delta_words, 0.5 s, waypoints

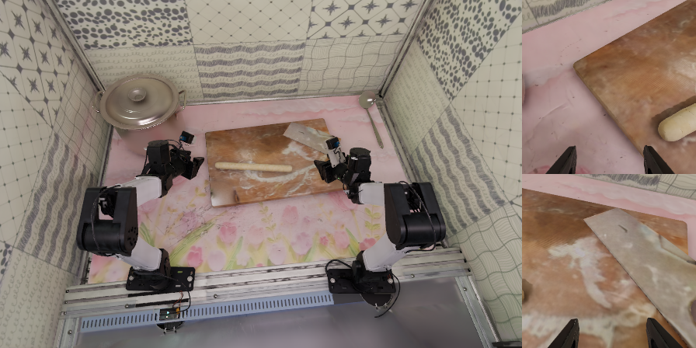R 240 872 577, -40 50 77, 88 -3 48, 53. L -212 860 574, 39 55 74, 88 1 -48, 52. Camera 944, 2 86 51, 100 -2 0

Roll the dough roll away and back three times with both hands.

R left 73 down 3 near 2 tipnear 4 ccw 26 tipright 3 close 1 L right 49 down 5 away 3 tipnear 2 cw 29 tipleft 3 close 1
